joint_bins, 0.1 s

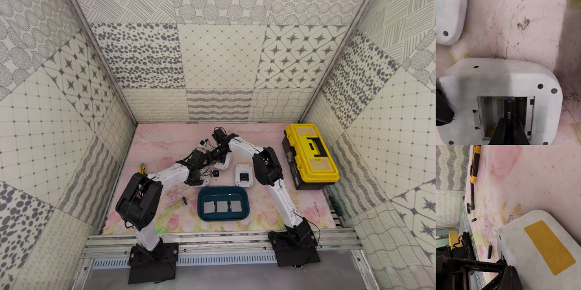R joints 30 146 122 -49 -55 7, 391 87 64, -28 79 -55, 36 -44 -82, 0. L joints -33 102 61 -29 -5 61, 331 108 45, 34 -13 -93, -94 3 -34, 9. Camera -110 63 902, 60 -7 -80, -9 -100 2

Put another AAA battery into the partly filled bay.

128 128 128 128 128 128 0 128 128 128 128 128 128 0
